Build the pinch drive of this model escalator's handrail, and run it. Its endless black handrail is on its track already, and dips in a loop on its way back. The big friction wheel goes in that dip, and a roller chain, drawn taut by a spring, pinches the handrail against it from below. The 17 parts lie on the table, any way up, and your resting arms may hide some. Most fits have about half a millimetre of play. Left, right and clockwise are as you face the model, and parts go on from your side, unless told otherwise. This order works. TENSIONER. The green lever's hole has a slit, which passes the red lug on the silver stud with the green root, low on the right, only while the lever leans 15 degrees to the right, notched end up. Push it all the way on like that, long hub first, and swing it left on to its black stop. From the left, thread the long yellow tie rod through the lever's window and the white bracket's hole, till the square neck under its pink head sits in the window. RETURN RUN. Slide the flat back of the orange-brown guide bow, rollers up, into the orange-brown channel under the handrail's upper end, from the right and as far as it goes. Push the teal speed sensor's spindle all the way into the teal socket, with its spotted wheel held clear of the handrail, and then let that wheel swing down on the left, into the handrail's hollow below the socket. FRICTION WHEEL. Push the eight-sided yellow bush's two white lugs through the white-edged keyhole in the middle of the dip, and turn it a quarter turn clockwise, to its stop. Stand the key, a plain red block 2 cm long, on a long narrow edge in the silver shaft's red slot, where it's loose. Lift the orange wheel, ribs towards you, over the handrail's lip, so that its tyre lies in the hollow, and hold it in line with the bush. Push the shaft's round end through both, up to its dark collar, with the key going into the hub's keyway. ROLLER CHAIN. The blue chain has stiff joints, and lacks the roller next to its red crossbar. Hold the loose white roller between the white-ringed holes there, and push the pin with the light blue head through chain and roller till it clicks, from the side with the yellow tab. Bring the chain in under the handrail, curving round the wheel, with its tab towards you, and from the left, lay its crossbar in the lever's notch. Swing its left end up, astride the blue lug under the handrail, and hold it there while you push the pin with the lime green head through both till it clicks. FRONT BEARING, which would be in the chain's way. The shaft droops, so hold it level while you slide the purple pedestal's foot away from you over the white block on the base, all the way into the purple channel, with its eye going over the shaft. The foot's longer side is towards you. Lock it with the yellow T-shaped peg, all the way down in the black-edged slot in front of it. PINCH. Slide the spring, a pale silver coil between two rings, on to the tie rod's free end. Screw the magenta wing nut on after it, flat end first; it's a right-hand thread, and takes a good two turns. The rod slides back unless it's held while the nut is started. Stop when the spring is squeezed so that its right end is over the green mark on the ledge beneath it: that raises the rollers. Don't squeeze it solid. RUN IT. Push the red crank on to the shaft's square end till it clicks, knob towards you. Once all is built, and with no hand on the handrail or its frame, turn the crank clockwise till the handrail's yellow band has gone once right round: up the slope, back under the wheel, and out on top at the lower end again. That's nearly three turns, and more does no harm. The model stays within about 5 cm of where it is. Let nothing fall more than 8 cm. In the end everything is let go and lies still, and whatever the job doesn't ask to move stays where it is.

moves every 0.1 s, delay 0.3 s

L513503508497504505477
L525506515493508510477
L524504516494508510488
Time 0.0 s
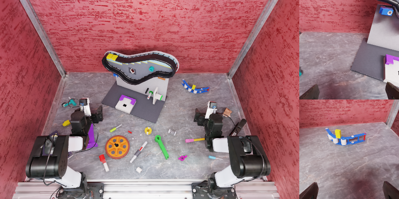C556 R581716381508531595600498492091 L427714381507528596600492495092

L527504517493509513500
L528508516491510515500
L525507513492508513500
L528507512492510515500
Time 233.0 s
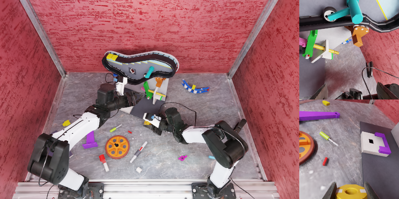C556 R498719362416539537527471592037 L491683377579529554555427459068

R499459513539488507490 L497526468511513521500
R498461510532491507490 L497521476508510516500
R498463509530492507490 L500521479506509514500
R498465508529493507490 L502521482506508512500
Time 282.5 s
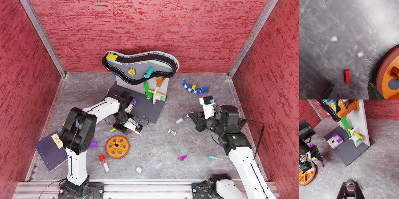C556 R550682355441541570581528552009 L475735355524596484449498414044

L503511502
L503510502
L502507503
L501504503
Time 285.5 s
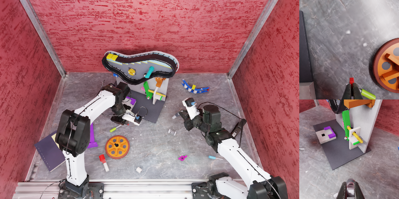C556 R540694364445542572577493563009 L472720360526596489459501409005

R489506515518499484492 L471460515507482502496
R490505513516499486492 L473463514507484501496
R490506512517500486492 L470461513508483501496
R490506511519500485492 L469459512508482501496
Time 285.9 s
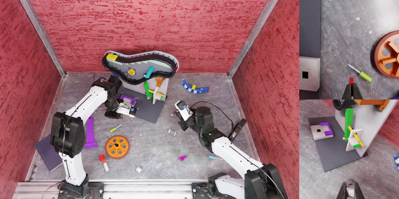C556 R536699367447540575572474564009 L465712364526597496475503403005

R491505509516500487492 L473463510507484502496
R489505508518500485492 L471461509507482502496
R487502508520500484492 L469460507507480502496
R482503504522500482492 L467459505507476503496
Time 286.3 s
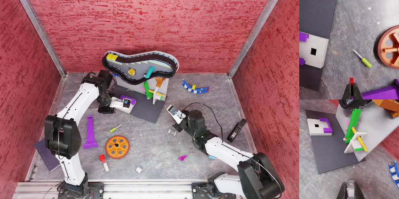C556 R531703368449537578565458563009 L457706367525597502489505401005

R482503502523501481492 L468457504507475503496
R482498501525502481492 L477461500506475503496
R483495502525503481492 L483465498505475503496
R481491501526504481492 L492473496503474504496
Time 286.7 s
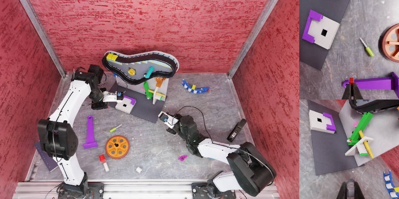C556 R523709366451532581552437557009 L448697370522597511510509401005

R479489500525505481492 L498477495502473505496
R474487498525507482492 L510485494501474506496
R469484499525508482492 L522491492500475507496
R478481504520508489492 L517493494501481506496
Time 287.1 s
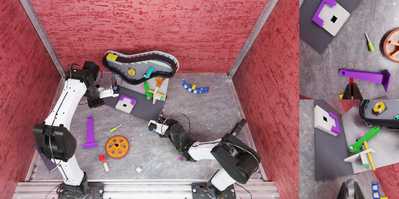C556 R514712363453525585535417544009 L444691370516598515533510406005

R478478506517508491492 L515496497502482505496
R476479505515509491492 L515499499502482505496
R467482503514509490492 L519501500502482505496
R461487498512507489492 L527501500503482503496
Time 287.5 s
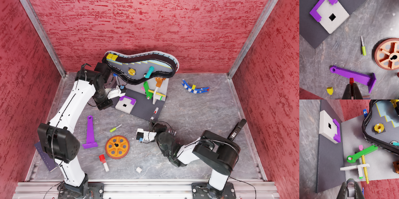C556 R503712359456516588520406527009 L452690366508599514548509413005

R464490497511508489492 L529499501505481501496
R469492498509509489492 L526496503506481500496
R471493496508508490492 L531492507507480496496
R472495494507508490492 L537490510508478493496
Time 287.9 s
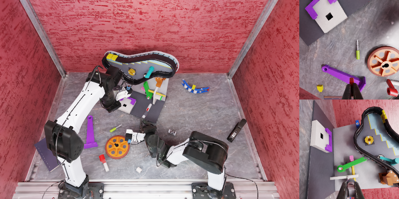C556 R490708358459507591513402513009 L460693364503599513560509420005

R484500497504507491492 L527490510507483494496
R487503498503507492492 L525489511507485492496
R489504498502507492492 L524488513507485490496
R487505498502506492492 L526487514507487489496
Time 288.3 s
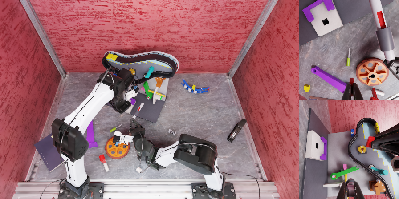C556 R480705355462502593507400505009 L468693363503599515571508430005

R487505496502504492492 L529487512507489489496
R490506497501504493492 L525489511506491490496
R492507498501504493492 L522491511505492491496
R494507500501504495492 L518496511505493493496
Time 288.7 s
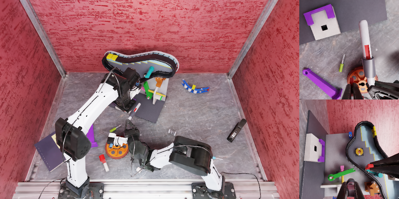C556 R474703352466500594503400501009 L476692365508598518581505441005

R497507501500503495492 L515500510505495494496
R499507503500503496492 L512500509505497496496
R499505503500503497492 L508502507505498497496
R499505503500502497492 L506501507505498498496
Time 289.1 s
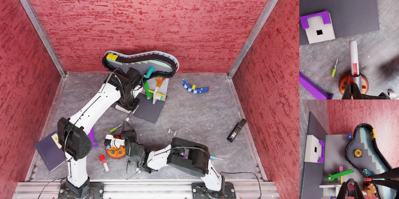C556 R472704351467499594500400499009 L481692366513597520585500447005

R498505503500502497492 L505502506505499498496
R498505503500502497492 L505497506505499498496
R499504502 L505496506506499497496
R500503501 L505495506506500497496
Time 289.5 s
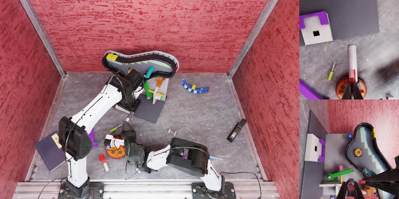C556 R472704351468499595499400499009 L482696367513597520586498449005

L504494505506500498496
L504489506506500498496
R500497500 L503487505507500498496
R500497500 L503487505506500498496
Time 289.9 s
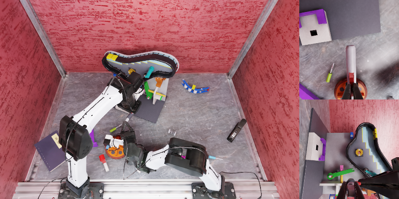C556 R471705351469500595496400499009 L482699367513597519586498449005

R500497500 L503487505506500498496
R500497500 L503487505506500498496
R500497500 L503487504506500498496
R500497500 L502488503505500498496
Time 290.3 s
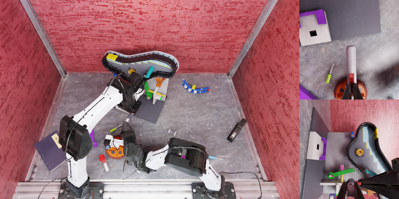C556 R471706352470501595495400499009 L483700367514597519586498449005

R500497500 L500491502503499499496
R500498500 L499496502
L499500502
L499501502
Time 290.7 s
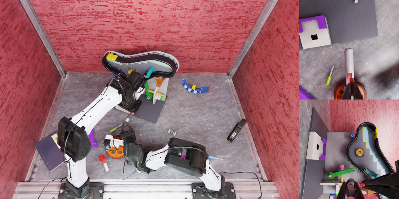C556 R471706352470501595495400499009 L484697367516596523586498449005

hold
hold
hold
hold
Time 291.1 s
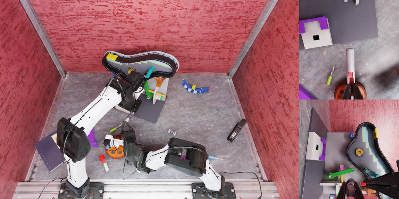C556 R471705352470500595496400499009 L484696368516596524586498449005

L500503500
L499503500
L499503500
L498504501
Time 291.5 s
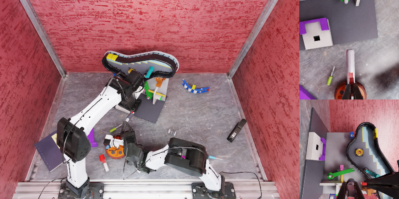C556 R471705352470500595496400499009 L484695368516595525586499449005

L496505502
L496506502500500500496
L497507501
L498508500
L498508500
L498507501
L498506501
L498505500
L498504500
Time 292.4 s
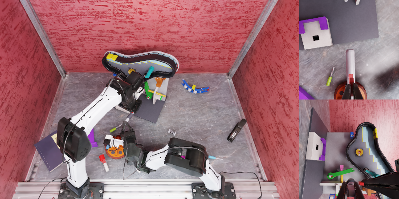C556 R471705352470500595496400499009 L484697368516596524586499449005

L498504500
L498503500
L498504500
L498504500
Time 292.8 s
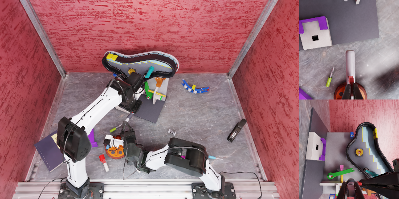C556 R471705352470500595496400499009 L484698368516596524586499449005

L498504499
L498503499
L497503499
L498502499
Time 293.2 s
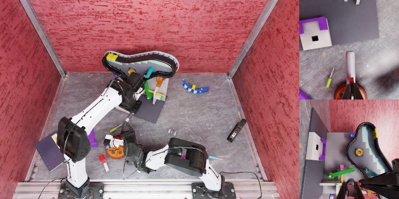C556 R471705352470500595496400499009 L484699368516596525586499449005

L498503499
L498501500
L498500500
hold
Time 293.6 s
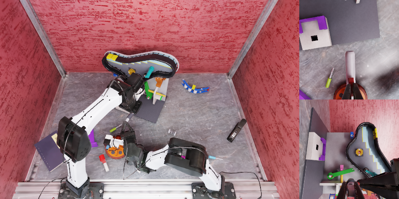C556 R471706352470500595496400499009 L484700368516596524586499449005

L498501500
hold
hold
L499502499
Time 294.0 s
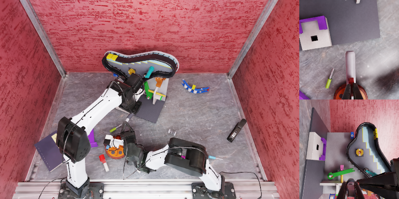C556 R471706352469501595495400499009 L484700368516595525586499449005

L499502499
L499502499
L499503499
L499503499
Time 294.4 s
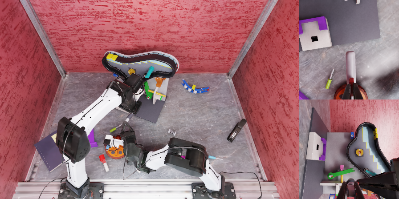C556 R471706352469501595495400499009 L484700368516595525586499449005

L499503499
L499503499
L499504499
L499504499
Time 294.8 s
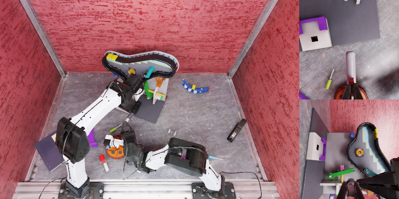C556 R471706351469501595496400499009 L484700368517595526586499449005

L499504499
L500500500500500500496
hold
R500498500
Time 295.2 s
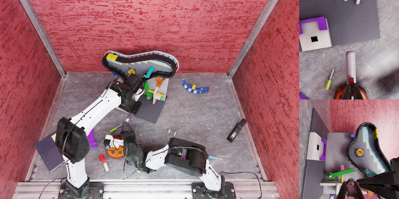C556 R471706351469501595495400499009 L483700368517595526586498449005

hold
R500498500 L499502499
L499503498500500499496
L498503499
L498503499
L498503499
L498503498
L497503498
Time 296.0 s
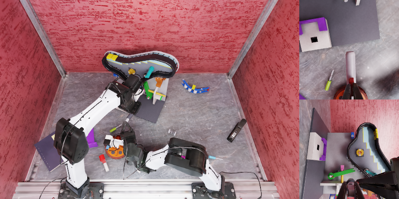C556 R471706351469501595495400500009 L483700368518595527586498449005

L497503498
L498503497
L498503497
L499503496
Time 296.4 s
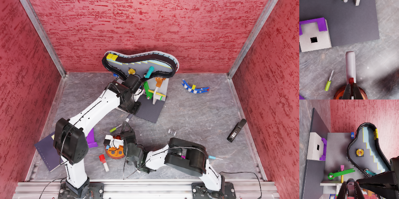C556 R471706351469501595495400500009 L483700368519595527586497449005

L501502495
L501502496
L502502496
L502502496
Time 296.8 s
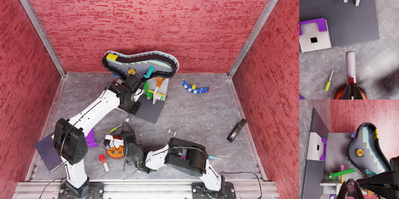C556 R471706351469501595495400499009 L483700368519594527586497449005

L502502496
L502502496
L502502497
L502502497
L502502498
L502502498
L501502499
L500502500
L500502500
L500503499
L499504499
L500504499
L500504499
L499504499
L499504499
L499504499
L499504499
L499504498
L499504498
L499504499
L499505498
L499505499
L501504500
L503503501500501501496
L502503502
L500503503500500501496
L499503502
L499504502
L498503501
L498504501
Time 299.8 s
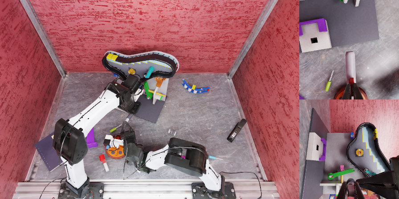C556 R471706351469500595496400499009 L483700368519594527586497448005

L499504500
L499504499
L500504498
L501504497
L501504497
L501504497
L502504497
L502503497
L503504497
L503504498
L502503499
L501503500
L501503501
L500503503
L499503503
L499503504
L500504503
L500504501
L500504501
L500505501
L500505501
L500505500
L499505500
L499505500
L499505500
L499505500
L499505500
L499505500
L500504501
L501503503
L501503503
L500502504
L499502503
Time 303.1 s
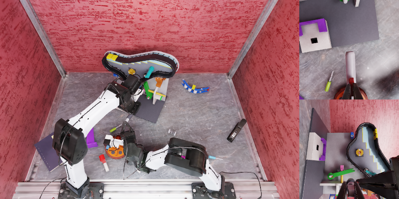C556 R471706351469501595495400499009 L483700368519594527586497448005

L499502503
L498501502
L498501502
L499502501
L500501500
L500502499
L501502498
L501502498
L500502498
L500502499
hold
L501502499
L501502499
L501502500
L501502500
L500501502
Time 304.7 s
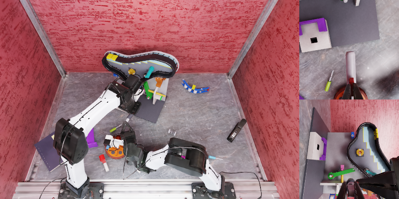C556 R471706352469501595495400499009 L484700368519594527586498449005

L499502503
L499501503
L499502504
L500502502
L500503501
L499503501
L499504501
L499504501
L499504501
L499504501
L499504501
L499504501
L499504501
L499504501
L499504501
L501504501
L503503502
L502503503
L500503503
L499503504
L499503503
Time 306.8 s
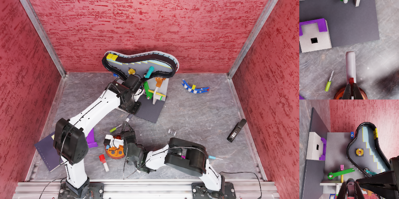C556 R471706352470501595496400499009 L484700368519594527586498449005

L499504502
L498504502
L499503501
L500504500
L501504499
L501504498
L502504498
L501504498
L501504498
L501504499
L501503499
L502503499
L502503500
L502504500
L501503502
L500503503
L500503504
L500503504
L500504502
L500504501
L500505501
L500505501
L500505501
L500505501
L500505501
L500505501
L500505501
L500505501
L500505501
L500505501
L501504502
L502503504
L501503504
L500503504
L499503504
L499503503
L498503503
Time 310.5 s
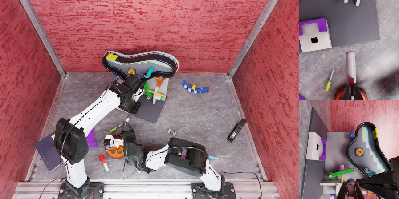C556 R471706352470501595496400499009 L484700368518595527586498449005

L498503502
L499503501
L500503500499501501496
L500503499
L501503498
L502503499
L502503499
L502503499
L502503500
L502503500
L503503500
L503503501
L504503502
L502503503
L501503505
L500503505
L501503504
L501504502
L500504501
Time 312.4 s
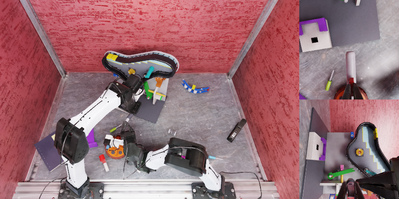C556 R471706352470501595496400499009 L484700368518595527586499449005

L500504501
L500505501
L500505501
L500505501
L500504501
L500504501
L500504501
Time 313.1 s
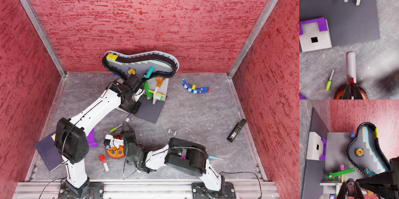C556 R471706352470501595495400499009 L484700368517595527586499449005

L500504501
L500504501
L500504501
L501504503500500499496
L502503504
L501503504
L500503504
L500503504
L499503503
L498503503
L498503502
L499503501
L500503499
L500503499
L501503498
L501503497
L502503497
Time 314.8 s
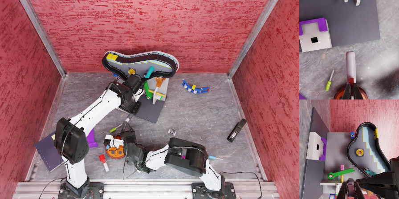C556 R471706352470501595495400499009 L484701368518595527586499449005

L502503497
L503503498
L503503498
L503503499
